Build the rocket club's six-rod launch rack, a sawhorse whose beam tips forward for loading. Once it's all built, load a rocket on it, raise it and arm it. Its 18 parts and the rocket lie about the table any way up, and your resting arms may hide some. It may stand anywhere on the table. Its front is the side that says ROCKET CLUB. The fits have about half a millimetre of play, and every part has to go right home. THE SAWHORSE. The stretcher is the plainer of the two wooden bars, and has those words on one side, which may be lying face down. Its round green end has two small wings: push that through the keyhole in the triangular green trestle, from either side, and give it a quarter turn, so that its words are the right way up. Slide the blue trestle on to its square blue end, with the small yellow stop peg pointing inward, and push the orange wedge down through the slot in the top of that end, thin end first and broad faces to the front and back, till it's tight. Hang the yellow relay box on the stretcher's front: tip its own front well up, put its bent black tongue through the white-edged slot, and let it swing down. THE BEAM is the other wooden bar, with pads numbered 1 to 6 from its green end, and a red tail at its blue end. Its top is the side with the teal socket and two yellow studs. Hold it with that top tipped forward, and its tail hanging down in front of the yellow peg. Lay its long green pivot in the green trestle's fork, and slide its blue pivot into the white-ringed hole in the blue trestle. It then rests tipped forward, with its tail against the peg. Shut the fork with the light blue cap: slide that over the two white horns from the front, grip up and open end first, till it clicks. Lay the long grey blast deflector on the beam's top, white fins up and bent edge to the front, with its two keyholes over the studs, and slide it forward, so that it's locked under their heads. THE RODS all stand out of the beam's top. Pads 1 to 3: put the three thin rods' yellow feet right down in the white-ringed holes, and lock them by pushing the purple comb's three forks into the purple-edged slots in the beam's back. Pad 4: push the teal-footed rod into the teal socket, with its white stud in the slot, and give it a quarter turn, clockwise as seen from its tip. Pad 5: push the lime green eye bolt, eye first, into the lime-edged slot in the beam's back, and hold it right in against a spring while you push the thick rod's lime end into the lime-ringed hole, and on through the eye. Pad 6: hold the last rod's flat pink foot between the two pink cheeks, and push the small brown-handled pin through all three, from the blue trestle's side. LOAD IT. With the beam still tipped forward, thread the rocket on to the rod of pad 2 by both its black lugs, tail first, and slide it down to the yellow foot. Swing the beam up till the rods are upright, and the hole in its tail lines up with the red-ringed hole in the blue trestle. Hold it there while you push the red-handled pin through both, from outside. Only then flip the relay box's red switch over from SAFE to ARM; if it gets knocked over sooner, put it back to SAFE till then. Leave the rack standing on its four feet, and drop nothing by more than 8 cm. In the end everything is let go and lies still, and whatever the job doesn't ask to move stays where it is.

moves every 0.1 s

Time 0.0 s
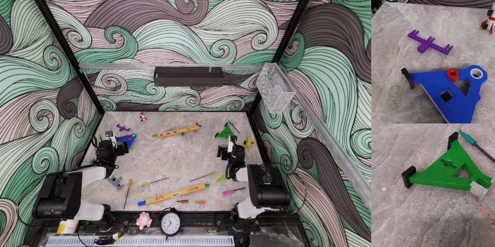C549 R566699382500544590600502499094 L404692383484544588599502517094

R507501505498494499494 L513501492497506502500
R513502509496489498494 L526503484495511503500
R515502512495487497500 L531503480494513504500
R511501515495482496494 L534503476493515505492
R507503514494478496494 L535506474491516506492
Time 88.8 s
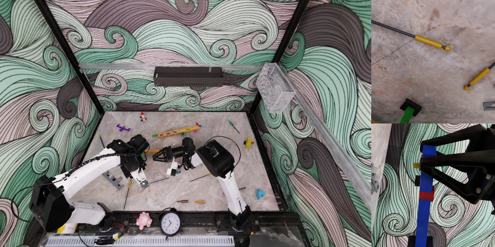C549 R461683352405496470512404475042 L444689334501600507420505441034

R500501502 L506500496503503502490
R500499501 L505500497503502502490
L505500498503502502490
L505500498503502502490
L505500499503502502490
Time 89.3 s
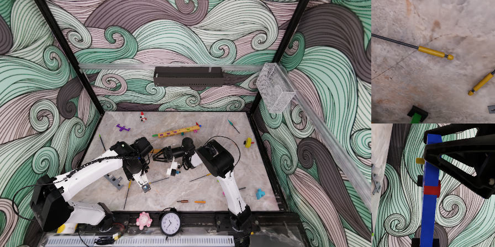C549 R461683352405496470512404476042 L447689331501600507417505445034

L503500500502501502490
L500500502502499502490
L499500503502498502490
L499499503503498502490
L499499503503499502490
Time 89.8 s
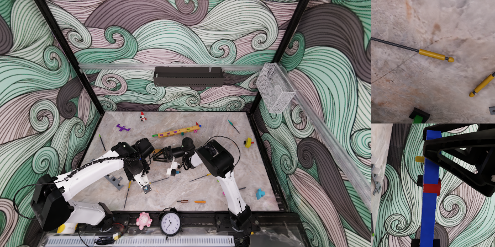C549 R461683352405496470512404476042 L448689331500600507416504446034

L499499503
L499499503
L499499503
hold
hold
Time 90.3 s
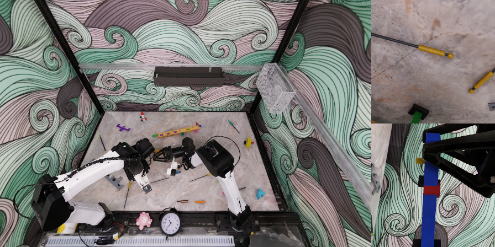C549 R461683352405496470512404476042 L448689331498600509416504446034

hold
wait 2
R488501499496500496500
R478502497493500494500
R478501497493500494500
R477498495496500496500
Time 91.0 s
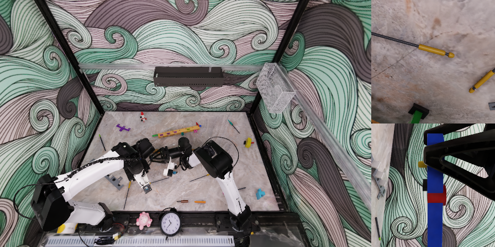C549 R456684352405498470508402482042 L448689332498600510416504446034

R480498496
R480496497
R485496497
R487497497
R488500498
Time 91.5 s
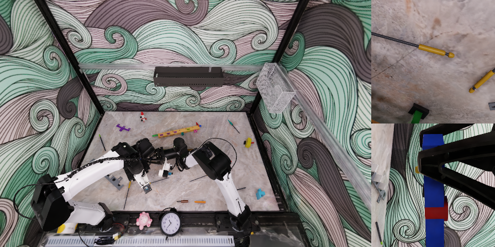C549 R451684350404499471506402483042 L448689332498600510416504446034

R487499498
R487500496
R487502496
R488504496
R490504497
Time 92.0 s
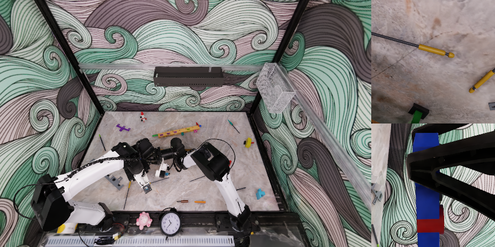C549 R448682350404499471507402483042 L448689332498600510416504446034

R493503498
R495503499
R495503499
R495503499
R496503499
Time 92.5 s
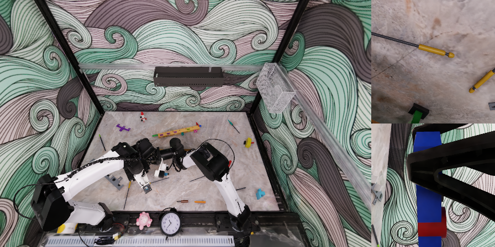C549 R447683350404499472506402483042 L448689332498600510416504446034

R497503498
R498502498
hold
hold
hold
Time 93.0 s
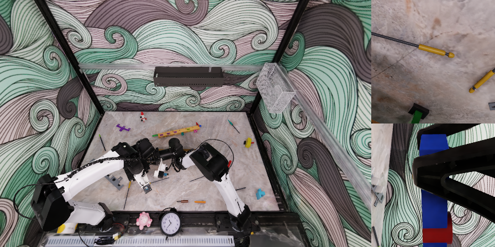C549 R446683349404500471506402482042 L448689332498600510416504446034

R500500500500499500460
R500500500500499500460
R501500500500499500480
R501500499500500500486
R501500499500500500486
R501500499500500500486
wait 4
L500500500500500499514
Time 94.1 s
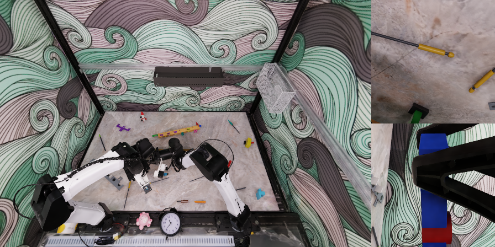C549 R446683349404499471506402482014 L448689332498599510416504446034

L500499500500500499510
L500500500500500500509
R500497500 L499501498
R499495501 L498503497
R499495501 L498503497
R499494501 L498491496
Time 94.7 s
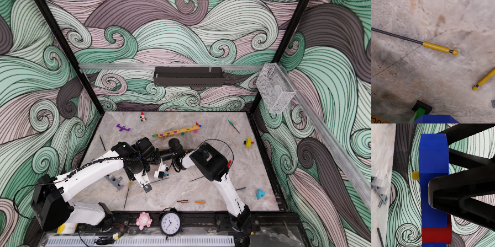C549 R446685349404501471504401484014 L448688332499599511416505446044

R499495501 L498480494
R499495501 L498470494
R499495501 L498466492
R499496501 L496477491
R499496501 L494490490496499502500
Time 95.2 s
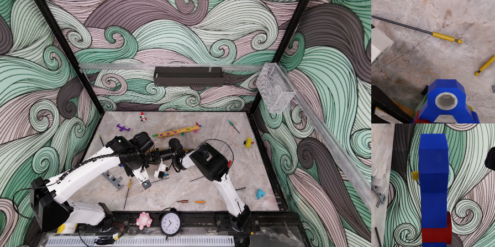C549 R446684349404500471505402483014 L449678333501599513416508447044

R499497501 L493500490496499503500
R500497501 L495501493497499502500
L496501495497499502500
L497501495498499501500
L498501496
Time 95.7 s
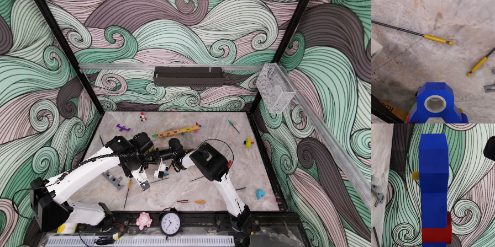C549 R446684349404500471506402483014 L448678331499599511416505447044

L499501498
hold
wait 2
R507496514497506500490
R513492527494511499490
R515491529492513499490
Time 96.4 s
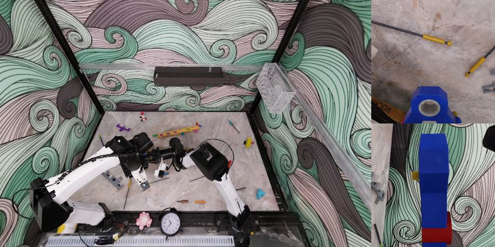C549 R447684352403499474505401484014 L448678331498599511416505446044

R520488537490517499490
R523485538488519499490
R519483528490515500490
R521479529491516501490
R523480531490517501490
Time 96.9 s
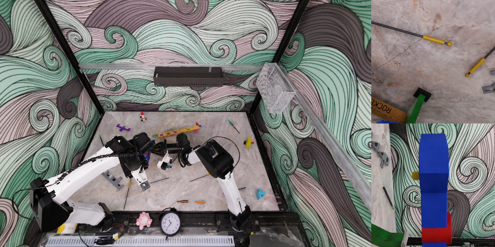C549 R453682364400499491502400493014 L448678331499599511416505446044

R521483525490515501490
R525483528489517502490
R528484530488518502490
R525485525490516502490
R528482528490517503490
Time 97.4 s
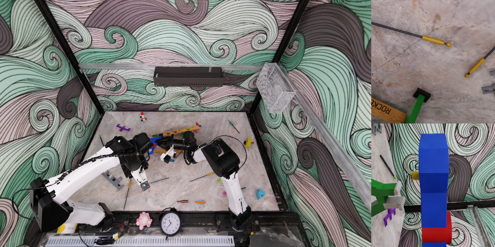C549 R462679375401498511502400504014 L448678331499599510416504446044

R531482528489518504490
R527484523490515504490
R531485524489517505490
R534485524488518506490
R536486523485520507490
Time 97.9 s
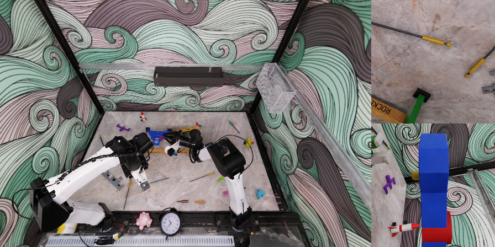C549 R473676386405498532508402517014 L448678331499599510416504446044

R537485523485521508490
R534486518484520509490
R531490514482519509490
R528494510482518510490 L506487506499495496500
R526496508483517510490 L512475512498490492500
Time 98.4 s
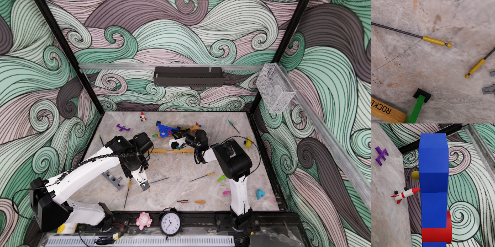C549 R483675392414499551519407531014 L448678331499599510416505446044

R522496506486515509490 L515471513498489491500
R525496505486515509490 L516482517496486489500
R528495505486517511490 L515496517494484489500
R532496504485518512490 L517508523492482487500
R534496504485520513490 L522512529493481484500
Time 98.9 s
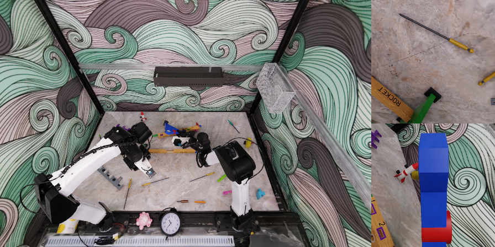C549 R491679394425504566535418545014 L454673338512599506429513430044

R535496503485520514490 L525514533495481482500
R536496502485521515490 L527515535496481481500
R537497501486521516490 L527518534495481481500
R538498500487521516490 L527520535494482481500
R539499498488521516490 L527521536493482481500
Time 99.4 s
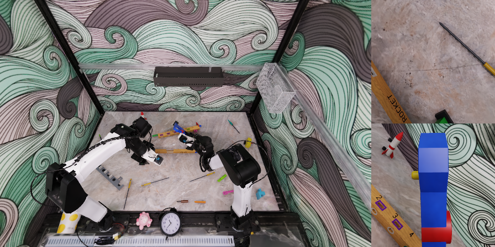C549 R502682394441510580556433549014 L460680348530595504451518415044

R540498497489522517490 L528520537494482480500
R540497495490522517490 L528520537493482480500
R541497495491522518490 L528519538493482479500
R542498493492523518490 L528519540493483479500
R543500491493523518490 L528519540493483479500
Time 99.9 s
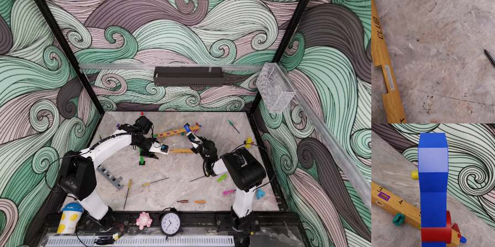C549 R515686392461515591577451541014 L468688361548588504475517405044

R540502487493522519490 L529520540493484479500
R537504485494521519490 L530520540493484478500
R533505485495520519490 L533522536493487480500
R529507485495518519490 L536523533494489482500
R525503488497515517490 L534519527496492485500
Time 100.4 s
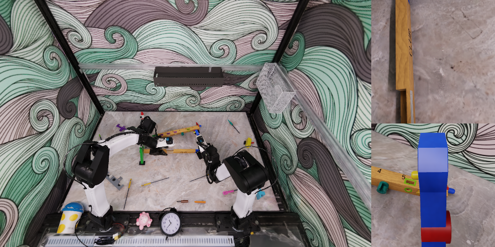C549 R527694387479524595591470527014 L477699372563577505496510401044

R520502487499513517490 L536518525497493487500
R517501487500512516490 L536517522498495489500
R515502486500511515490 L536517520499496490500
R512502488500509513490 L533513520500497491500
R509499491501507510490 L525504519502498492500
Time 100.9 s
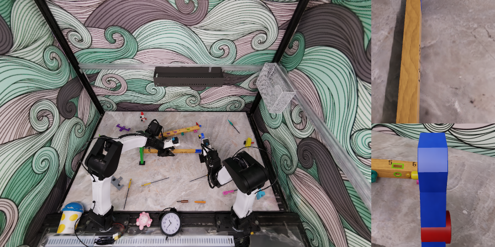C549 R532698383486527595597483518014 L486708376568573504503503400044

R509500491501507509490 L518496517503499493500
R509502490500507509490 L513494513503499494500
R509504489500507508490 L510495510503500495500
R509504489500506508490 L509497509503500496500
R508503490500506507490 L508498508502501497500
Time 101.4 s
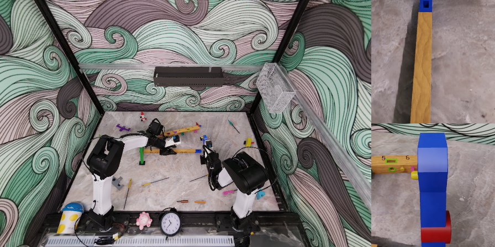C549 R534700380490529595599492513014 L489707379571570507505505400044

R508504491500506506490 L507499506
R508504491500506506490 L505500504
R508505490500505506490 L503500501
R508504492500505505490
R506501494501504503490
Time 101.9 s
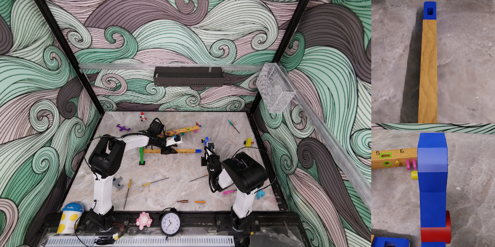C549 R536702378492530595600497509014 L490707380573568507504506400044

R505499496502503502490
R504498496502502502490
R504499496502502502490
R504499495502502502490
R503499496
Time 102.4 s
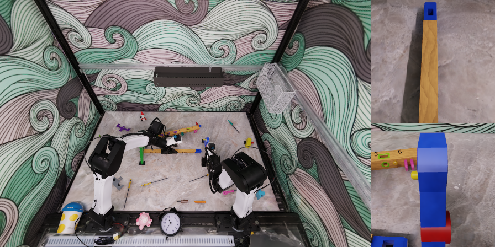C549 R536703377493530595600499508014 L490707380573568507504506400044

R502498498
R500498500
hold
hold
hold
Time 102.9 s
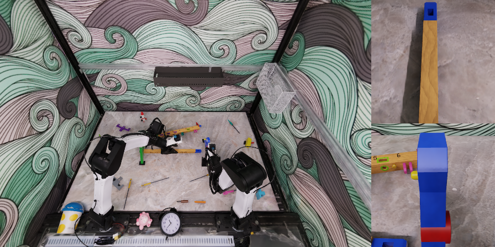C549 R537702377494528596600500506014 L491707380573568507504506400044

hold
L503506502501499501500
L507512504501499503500
L510514504
L511513505
L506508505
L504505507503498501500
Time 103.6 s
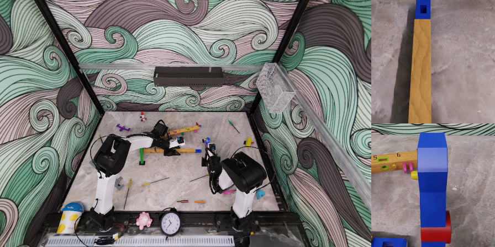C549 R537702377494528596600500506014 L494712379572570505503504400044

L504504508503498500500
L505506508502498500500
L506507506
L506507505
L506506505502498501500
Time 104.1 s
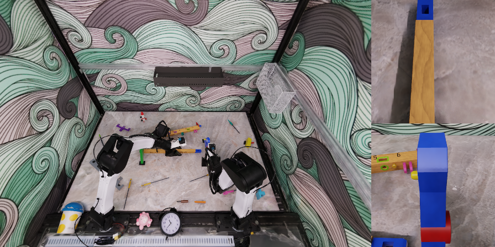C549 R537702377494528596600500506014 L496714380572569505503504400044

L505504506503498501500
L503502506503498501500
L500501506503498501500
L499500506502498501500
L499501506
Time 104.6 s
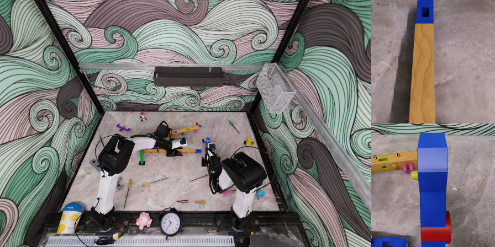C549 R537702377494528596600500506014 L498715380572569506503505400044

L499501505
L499501504
L499501503
L499501502
hold
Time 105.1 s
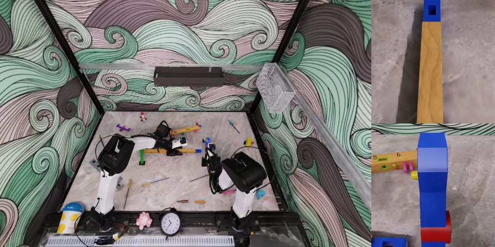C549 R537702377494528596600500506014 L498715381571570508505506400044

hold
hold
L500499500500500500460
L500500500500500500460
L500499500500500500478
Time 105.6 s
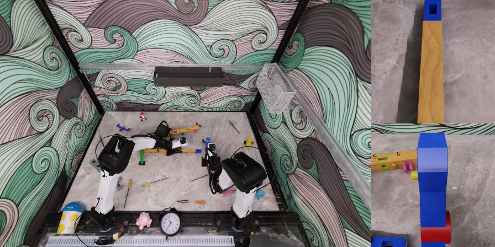C549 R537702377494528596600499506014 L497715382571570508505506400016

L500499500500500500486
L500499500500500500485
L500499499500500500485
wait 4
L499494500498500497490
L498488501496500494490
L499483501494500491490
L501477498493500488490
L502479497494501489490
L502483496495501491490
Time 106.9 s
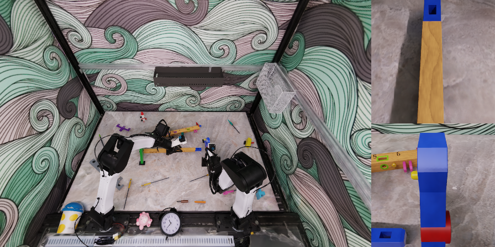C549 R537702377494528596600499506014 L497713382574567507506503400016

L502486496496501493490
L502487496497501494490
L502487496497501494490
L502487496497501494490
L502488496497501495490
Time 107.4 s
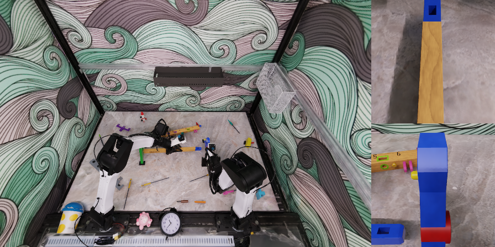C549 R537702377494528596600500507014 L497712382576565506507501400016

L502491495498501496490
L502494496
L501497497
hold
hold
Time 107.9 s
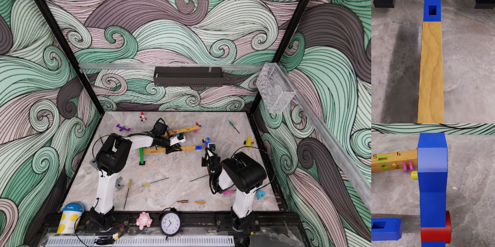C549 R537702377494528596600500507014 L497709382578562504506499400016

hold
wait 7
R498502500500500499490
R496504500499500498490
R494506500
R495504502500501497490
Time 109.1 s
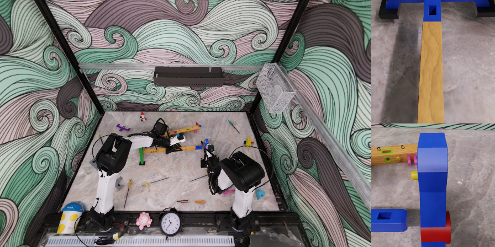C549 R535705376492531595600498509014 L497709382579562504506499400016

R496503503501502497490
R496500505503502497490
R498496506504502499490
R499494506503502499490
R500494506503502500490
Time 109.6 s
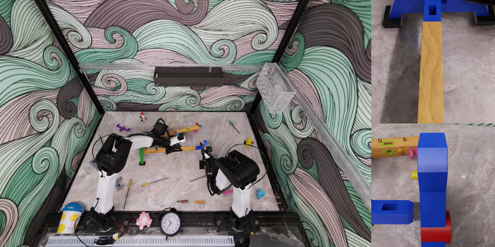C549 R533707375493531595600496509014 L497709382578562504507499400016

R500494506502502500490
R500494506502502500490
R501494505502502500490
R501495504
R501497502 L499500502
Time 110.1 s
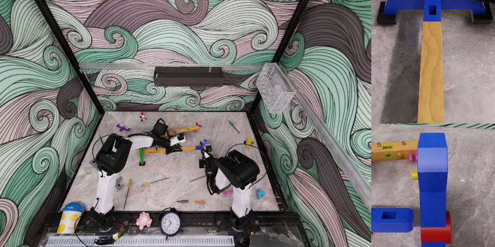C549 R533706376494530595600496507014 L497709382578562504507498400016

R501497502
R500498501
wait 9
R497499500
R494500500500499501490
R492501500500499502490
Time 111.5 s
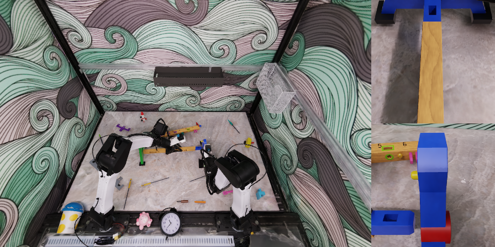C549 R533706377494530595600495507014 L497710381578562504507498400016

R492502500
R495503500
R498504499
R501505500
R502505500
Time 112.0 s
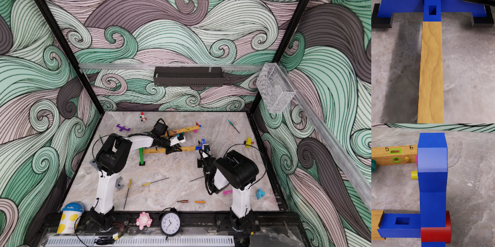C549 R530705377493529595600496509014 L497710381578562504506498400016

R501505500
R501505499
R501505499
R501506499
R500505499
R500502500
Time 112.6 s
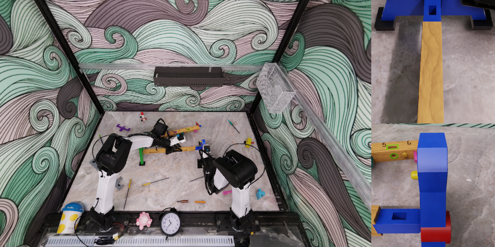C549 R531707376494530595600497508014 L497710381578562504506498400016

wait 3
R499499500
R498499500
R497499500
R497499500
hold
hold
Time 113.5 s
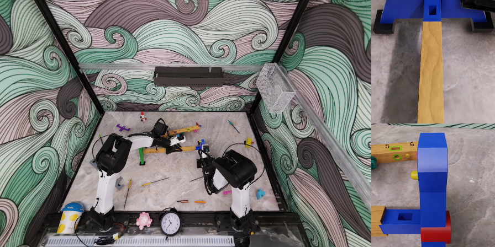C549 R530706376493530595600497508014 L497709382578562504506499400016

R499501500
R497501500
R495501500
R495502499
R496502499
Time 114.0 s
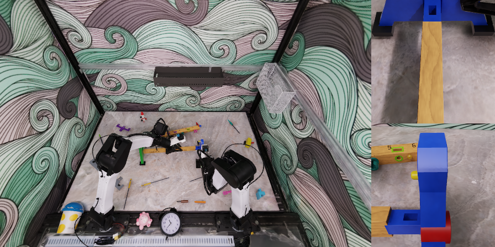C549 R529706376493529595600497508014 L497709382578562504506499400016

R498502500
hold
R501502500
R501502500
R501502500
hold
R501502500
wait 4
R497501499
R493501499
R490501499500501500490
R488501498
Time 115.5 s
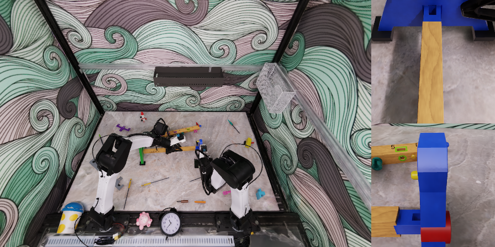C549 R526706377494529595600497508014 L497709382578562505506499400016

R488500498
R490500498
R494500499
R494501499
R494501499
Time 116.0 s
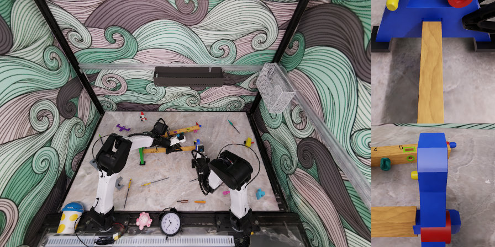C549 R523706376494529595600497507014 L497709382578562505506499400016

R493500499
R492500499
R491500498
R492500498
R494500498
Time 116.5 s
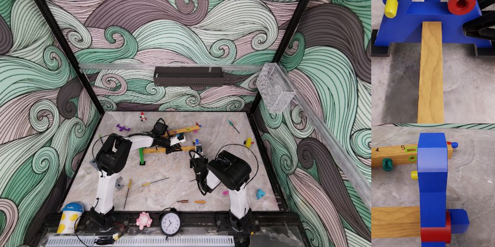C549 R521706376496529596600497506014 L497709382578562505507499400016

R494500499
R494500498
R494500499
R494500499
R494500499
R494500499
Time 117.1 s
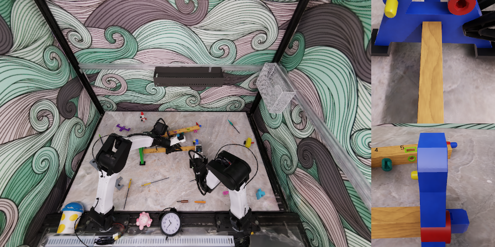C549 R521706376497529596600496505014 L497709382578562505507499400016

R494500499
R495500499
R496499499
R496499499
R497499499
R497499499
R497499499
R497499499
R497499499
R497499499
R497499500
R497499500
R497499500
R497499500
R499502500 L501501500
R501504501501500502490 L501504499501500502490
R502506501 L501505498
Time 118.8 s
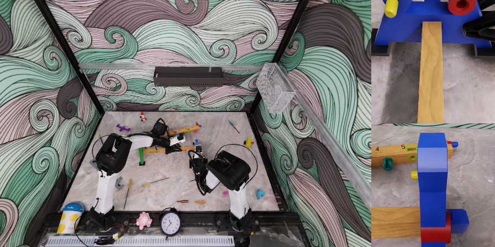C549 R520707376496529596600496505014 L497710382578563504507499400016

R502506501 L501505499
R503504501 L502504499
R503503500 L503503498
R504502500 L503503498
R504502500 L503503498
